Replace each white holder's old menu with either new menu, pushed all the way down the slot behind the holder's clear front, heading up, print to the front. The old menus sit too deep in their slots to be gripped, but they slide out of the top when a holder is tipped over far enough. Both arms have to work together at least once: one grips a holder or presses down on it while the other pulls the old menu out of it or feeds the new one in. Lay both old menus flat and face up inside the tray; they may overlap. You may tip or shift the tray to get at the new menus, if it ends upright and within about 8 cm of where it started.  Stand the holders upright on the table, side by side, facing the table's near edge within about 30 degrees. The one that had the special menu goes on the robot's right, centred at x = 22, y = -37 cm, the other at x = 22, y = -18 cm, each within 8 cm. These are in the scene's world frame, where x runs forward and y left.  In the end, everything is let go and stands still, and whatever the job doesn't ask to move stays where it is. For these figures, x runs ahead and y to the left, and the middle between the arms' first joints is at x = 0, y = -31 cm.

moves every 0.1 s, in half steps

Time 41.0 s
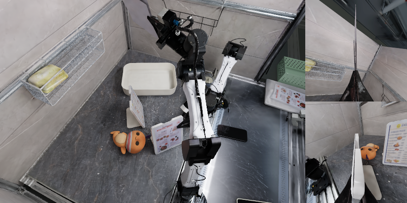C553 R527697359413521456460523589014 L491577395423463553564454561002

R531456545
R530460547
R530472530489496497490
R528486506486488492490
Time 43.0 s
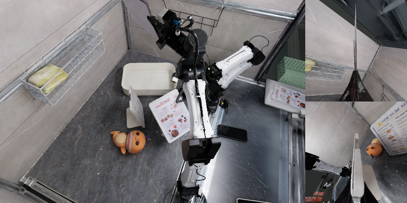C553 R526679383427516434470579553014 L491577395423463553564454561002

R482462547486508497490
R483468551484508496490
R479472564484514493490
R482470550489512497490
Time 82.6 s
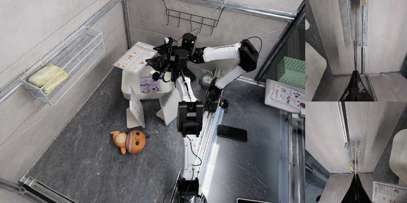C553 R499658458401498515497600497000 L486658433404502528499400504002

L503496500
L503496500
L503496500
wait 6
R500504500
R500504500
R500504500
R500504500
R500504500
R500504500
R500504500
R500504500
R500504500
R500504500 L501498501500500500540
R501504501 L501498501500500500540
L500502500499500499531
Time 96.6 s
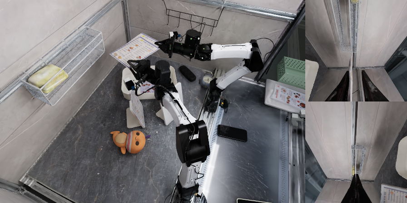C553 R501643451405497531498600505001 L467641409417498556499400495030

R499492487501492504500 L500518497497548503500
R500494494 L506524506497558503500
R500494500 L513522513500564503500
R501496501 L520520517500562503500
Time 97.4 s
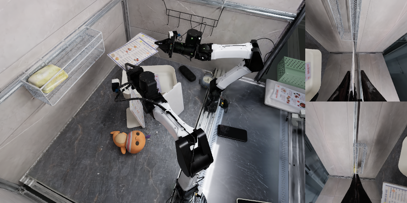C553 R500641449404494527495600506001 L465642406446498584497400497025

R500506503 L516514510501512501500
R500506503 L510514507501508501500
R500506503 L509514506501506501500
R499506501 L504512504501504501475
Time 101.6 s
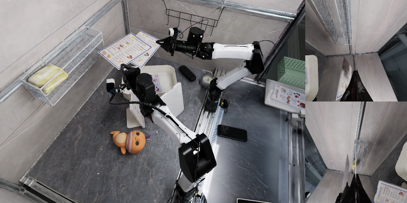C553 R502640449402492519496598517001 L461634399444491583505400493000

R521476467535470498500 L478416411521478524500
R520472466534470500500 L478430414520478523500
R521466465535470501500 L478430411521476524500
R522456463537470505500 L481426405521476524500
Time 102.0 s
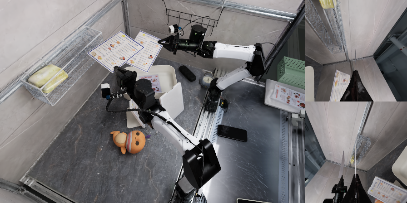C553 R505639447400491505493595531001 L455627387436480574516402488000

R522452466535472507500 L485428410523476523500
R527440462541470510500 L491424410523478523500
R528434457545466511500 L498424414523480523500
R528430457551466511500 L505438435518486518500
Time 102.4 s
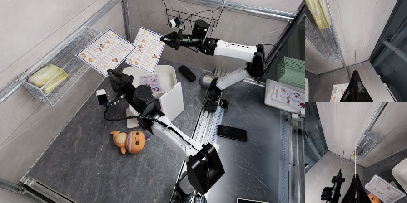C553 R507633445401488493486589544001 L452621377430471566524404484000

R525432455554464511500 L511450455514492514500
R518446456554464508500 L514464472510496510500
R511460458552466504500 L513472479507498507500
R508474460552466501500 L511476480507500507500
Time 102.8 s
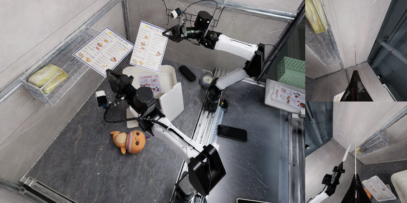C553 R510622440405486473472572563001 L452618374429467563528406482000

R508480460552466501500 L511474480507500507500
R508492460552464501500 L511476483506500506500
R508504460551464500500 L508480489504500504500
R513516459548462500500 L506490494
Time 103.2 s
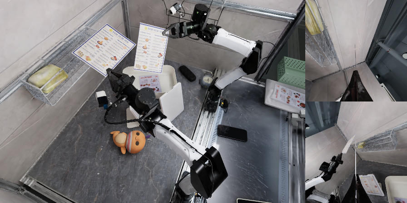C553 R509620436410494456460554574001 L453615371430463561531407479000

R517522457547460501500
R524526453541456504500 L497506503
R529528450538454507500 L497506503
R539532449533456510500 L499506504
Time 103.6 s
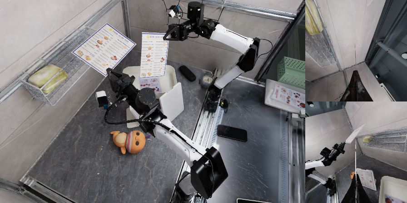C553 R511624431420503440445537575001 L453614371430462561531407479000

R545532449526456511500 L499506504
R538522459517468508500 L499506504
R531522469509478506500 L499506504
R527522476503486503500 L499506504
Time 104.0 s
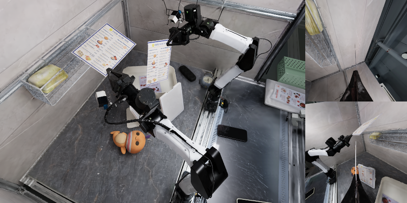C553 R514628427428506430434527570001 L453614371430462561531407479000

R525526477500490500500 L499506504
R524524479499494499500 L499506504
R521510482 L499504504
R520506483500494503500 L499504504
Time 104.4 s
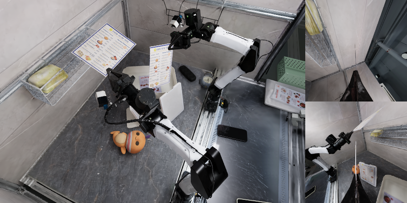C553 R516633426429506430434528570001 L453614371430462561531407479000

R517506483500494503500 L499504504
R517512483 L499504504
R515512482 L499504504
R515506482 L499504501
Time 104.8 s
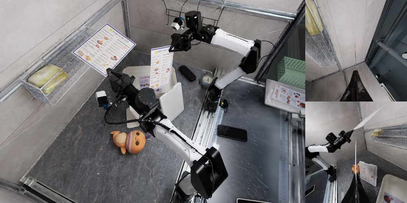C553 R517635425429506430433527569001 L453614371430463561531407479000

R513500484 L499504501
R511496489
R510496490
R511498489
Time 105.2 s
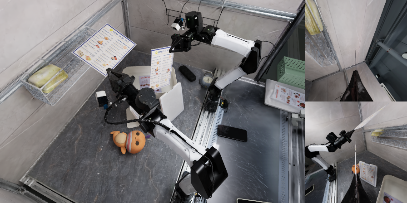C553 R517635424429506429433525569001 L453615371430463561531407479000

R511498489
R510498490
R507500493
R504502496
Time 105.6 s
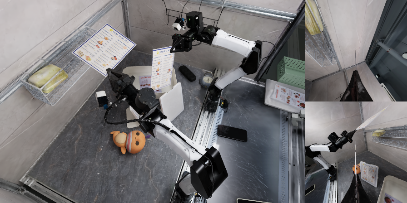C553 R518635423430505428432525568001 L453615372430463561531407479000

R503502497
hold
hold
hold
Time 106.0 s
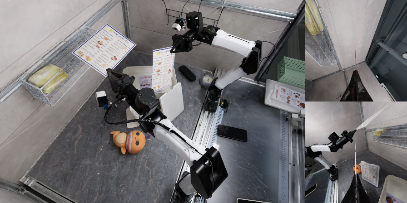C553 R518635423431506428432527568001 L453615372430463561531407479000

hold
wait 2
R500504500
R501510499
R504520499
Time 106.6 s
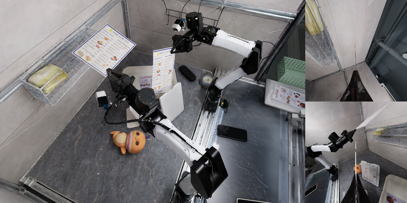C553 R519636423431506428432528568001 L453615372430463561531407479000

R506526497
R506526497
R504524499504498507500
R504518499504498507500
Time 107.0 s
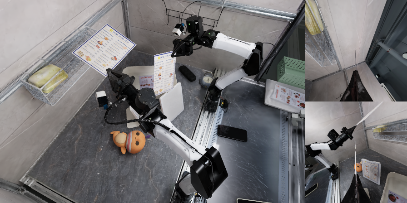C553 R520640422431506428432529567001 L453615372430463561531407479000

R503516500504498507500
R503508500504500507500
R500502500504500507500
R501496499504500507500
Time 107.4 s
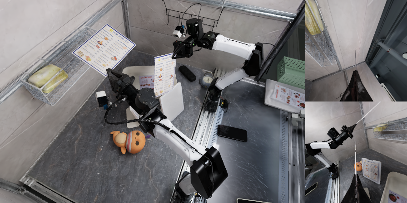C553 R521643422431506427432529567001 L453615372430463561531407479000

R503496497504500507500
R506496494503500506500
R508496491
R507496493
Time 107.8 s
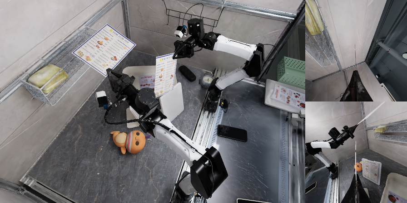C553 R522642421432505427431526567001 L453615372430463561531407479000

R506498494
hold
hold
R497506500
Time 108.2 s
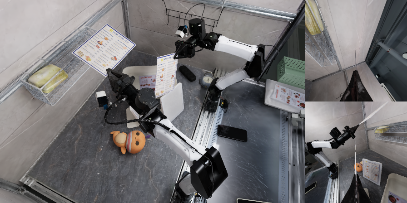C553 R523642420432505427430525567000 L453615372430463561531407479000

R499510499
R500514500501502499500
R501514499
R500510500
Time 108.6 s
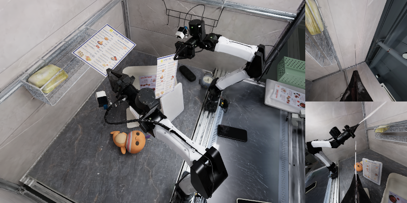C553 R523643420432505427430526567000 L453615372430463561531407479000

R500510500
R499508501
R499506501
R499506501
R499506501
R499506501
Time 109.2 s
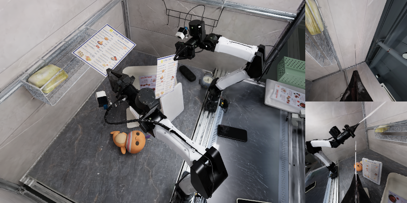C553 R523643420431505427431525567000 L453615372430463561531407479000

R499506501
hold
hold
hold
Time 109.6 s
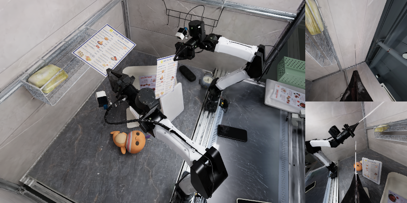C553 R523644420431506428431525568000 L453615372430463561531407479000

hold
R503500503501498496500
R507500507504498493500
R513496515508496491500
R518494521511494489500
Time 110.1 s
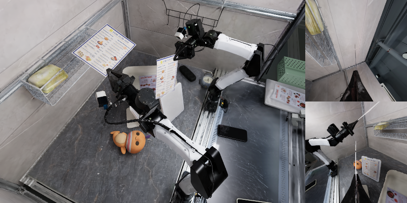C553 R523644421432511428432526568001 L453615372430463561531407479000

R521496518514490486500
R524502513515488484500
R518510499518488484500
R514514489521490484500
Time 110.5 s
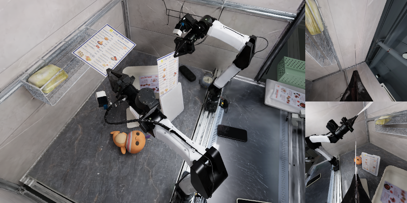C553 R524643424437521426431528567001 L453615372430463561531407479000

R506518480521492484500
R497516477518494487500
R494514486511496489500
R493514493506500491500
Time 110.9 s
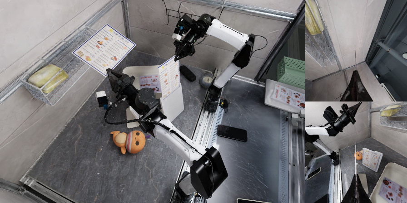C553 R524645421441531425429525566000 L453615372430463561531407479000

R494512497503502492500
R494514494501502493500
R496514496
R497514497
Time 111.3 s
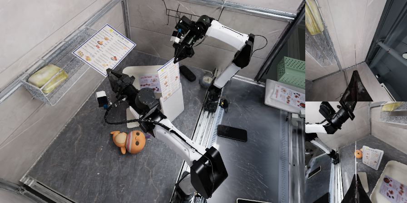C553 R523649420443535426430526567001 L453615372430463561531407479000

R497510497
R499506496500500500500
hold
R497496500
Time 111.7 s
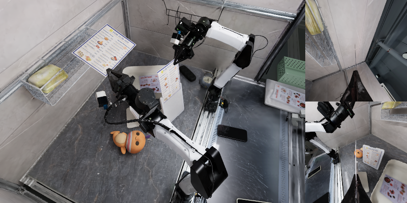C553 R523650419443536426430527567001 L453615372430463561531407479000

R499496501
R499494501
R499494501
R499494501
R499496501
R499496501
R499496501
R499496501
R497496500
R497496500
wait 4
R503516497
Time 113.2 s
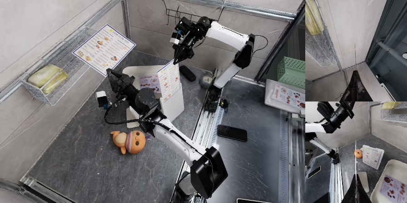C553 R523650419443535426431527567001 L453615372430463561531407479000

R507532493
R513560487
R517576483
R520580480
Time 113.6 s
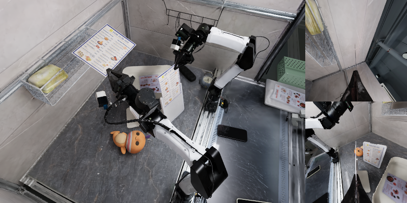C553 R525657418443535426431528567000 L453615372430463561531407479000

R517578480
R511556486
R508550489
R507546490
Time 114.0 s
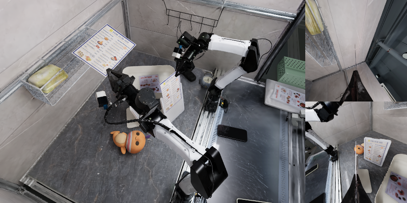C553 R527668416443535426431528566001 L453615372430463561531407479000

R510550490
R508538491
R507532493
R507528493
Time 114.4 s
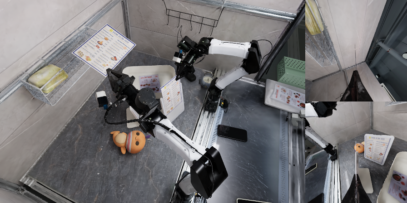C553 R528674415443534426431528566001 L453615372430463561531407479000

R507530493
R506528494
R504522496
R506522497
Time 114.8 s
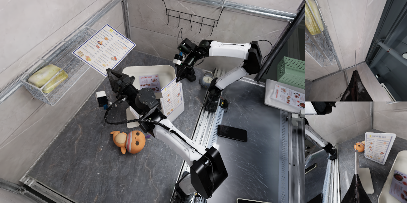C553 R528676414443534425430528566001 L453615372430463561531407479000

R507524496
R508528494
R507522496
R506516497
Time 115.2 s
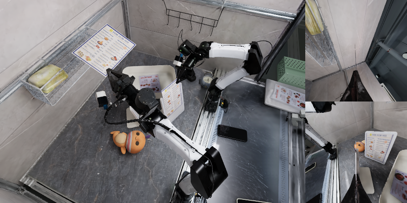C553 R529678414443534425430528566001 L453615372430463561531407479000

R503512497504502501528
R506512497503502500528
R506512497503502500519
R504514499
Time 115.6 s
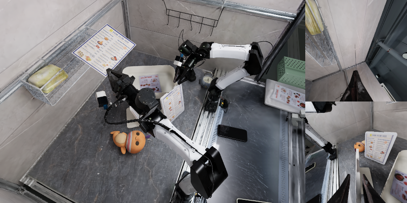C553 R529678413442533426430527566028 L453615372430463561531407479000

R503512500
R500508500
R499504501
hold
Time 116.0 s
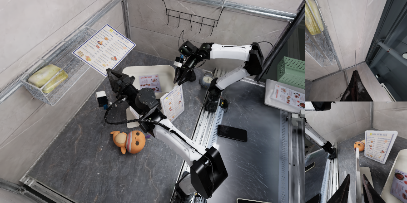C553 R529680413442534426431527567028 L453615372430463561531407479000

hold
hold
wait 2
R503480503
R504460504
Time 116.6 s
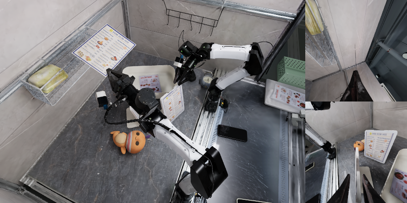C553 R530679413442535426431527567028 L453615372430463561531407479000

R504430504499506504508
R500408503499512507508
R501430501496512504500
R491432486493518504505 L507504507501502501500
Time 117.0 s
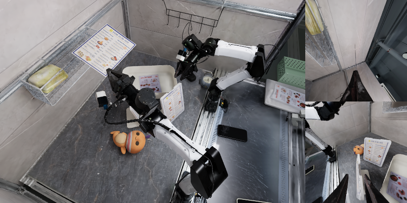C553 R530668413438532429433524570037 L453615372430463561531407479000

R479434473490526504505 L516508513501504501500
R473432468490530507500 L520512517501506501500
R457434469484536510505 L526518523501508501500
R436440473482542510505 L535518530503512503500
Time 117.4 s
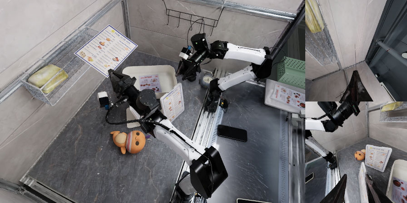C553 R529659404431527433437523574044 L455617373432462562531407478000

R428444473480542511500 L540520531503512503500
R419436479479548518500 L544522535504514504500
R415430483476552524500 L550522538504514504500
R426440497480546523500 L540516531504512504500
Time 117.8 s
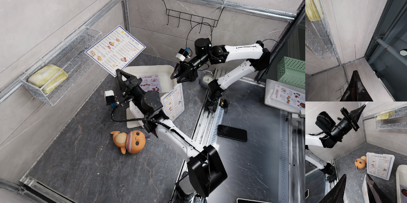C553 R522653394422518440445527579045 L461622378436461567530408475000

R429438506477550526505 L543516531506512503500
R434430510476552530505 L545518531507512504500
R441424509473552533500 L548520534506514503500
R445418516469552534500 L544520532504512504500
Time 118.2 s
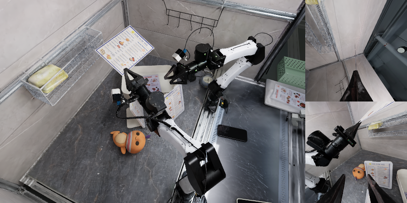C553 R513649391412506454458531585050 L467625384441460570529409472000

R451420533465554536500 L527508518504508504500
R461422540462554536500 L517500508503504503500
R471424547461552534500 L511496503
R479424552461548534500 L510496504
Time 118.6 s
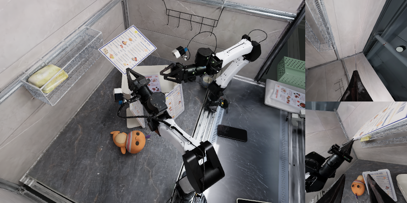C553 R508642392404489474472538588050 L469626385443458571529409470000

R486428559458546534500 L510498504
R493434564456544533500 L510498504
R500442565456542533500 L508498503
R505446566458540531500 L504498501
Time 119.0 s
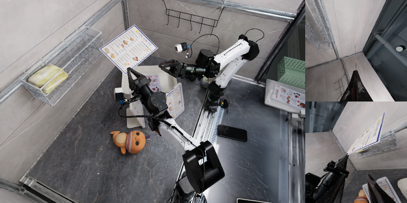C553 R506635399404474495482551584050 L470626385444458571529409470000

R506458554466530526500
R509464548470524521500
R510470544473520519500
R509476540475518517500
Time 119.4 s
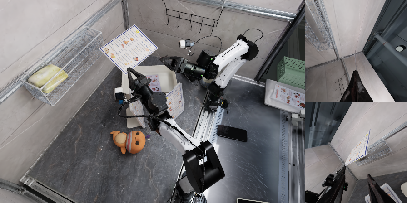C553 R507630405407465511486561578050 L470626385444458571529409470000

R506482537477518514500
R503490525484514510500
R504492524486512509500
R504492524489510509500
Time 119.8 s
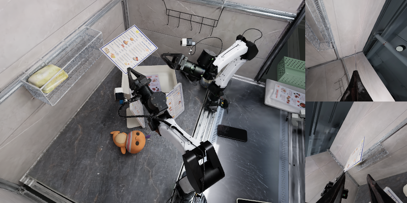C553 R508628409410462519487566574050 L470626385444458571530409470000

R504494524489510509500
R502494524487512507500
R500496517490510507500
R499498513493506504500
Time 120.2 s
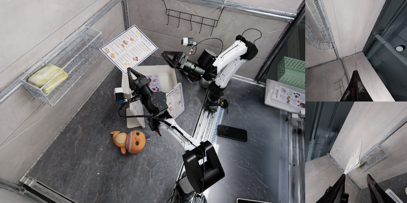C553 R509627411412460524487570571050 L470626385444458571530409470000

R499498510497504503500
R499500507
R499500507
R499500507
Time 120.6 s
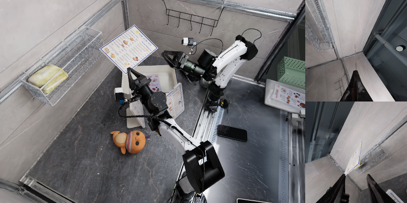C553 R509627411412459524487570570050 L470626385444458571530409470000

R497502506
R499502504
R497502503
R497504500
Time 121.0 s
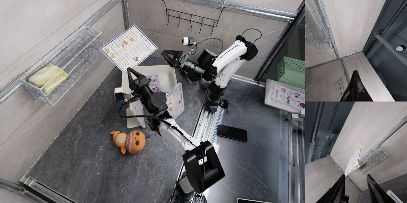C553 R509627412413459525487570570050 L470626385444458571530409470000

hold
hold
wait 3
R497498500493498501500
R494498500484494504500
